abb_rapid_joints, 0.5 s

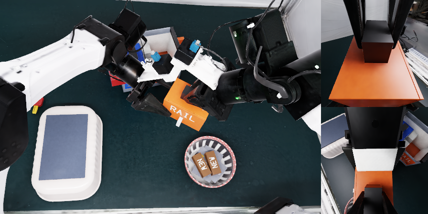R joints 26 73 74 -59 -19 -28, 256 -119 243, 30 50 -81, 86 -51 0, 22. L joints -36 124 101 -52 69 73, 275 -87 177, -48 -81 -34, -87 50 1, 62. Camera 1 2 714, 43 -10 -90, -5 -99 9
T_ROB_R: MoveAbsJ [26.0,73.0,73.7,-59.0,-18.6,-28.1], vmax, fine, tool0;
T_ROB_R: g_MoveTo 22.0;
T_ROB_L: MoveAbsJ [-36.2,123.8,101.4,-52.3,69.1,73.3], vmax, fine, tool0;
T_ROB_L: g_MoveTo 62.2;

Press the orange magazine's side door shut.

T_ROB_R: MoveAbsJ [26.4,73.3,73.8,-59.2,-18.3,-27.8], vmax, fine, tool0;
T_ROB_R: g_MoveTo 0.0;
T_ROB_L: MoveAbsJ [-35.1,124.2,103.9,-57.6,70.8,77.4], vmax, fine, tool0;
T_ROB_L: g_MoveTo 77.5;
